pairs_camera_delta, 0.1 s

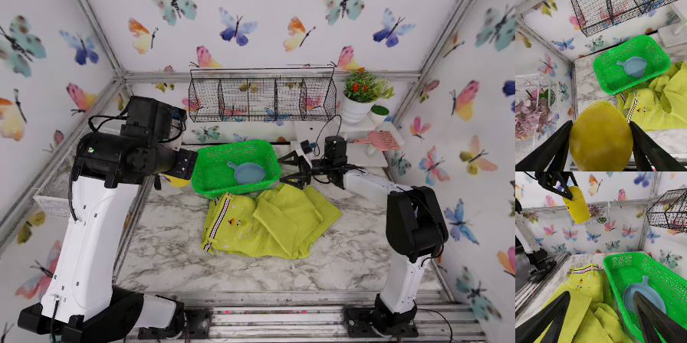R 87 -6 733, -100 8 6, -2 -73 68, 83. L -208 -31 545, -9 -5 99, 95 28 10, 76. Camera 798, 0 -63 -77

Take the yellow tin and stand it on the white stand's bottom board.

R: position x=-9 y=+13 z=-13 rotation rx=+2.6 ry=-3.7 rz=+0.2 grip=+12 | L: position x=+24 y=-10 z=+12 rotation rx=+1.6 ry=+5.5 rz=+5.7 grip=-40
